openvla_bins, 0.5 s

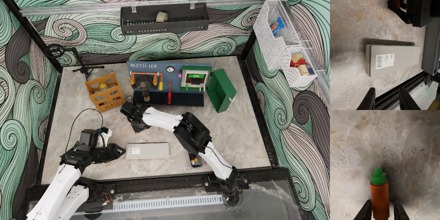R -119 82 1058, -9 24 97, 88 -43 19, 28. L -202 192 911, 59 10 80, 77 -36 -52, 35. Camera 992, -1 -46 -89

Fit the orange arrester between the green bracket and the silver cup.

129 128 128 92 146 119 74 128 128 128 128 128 128 91
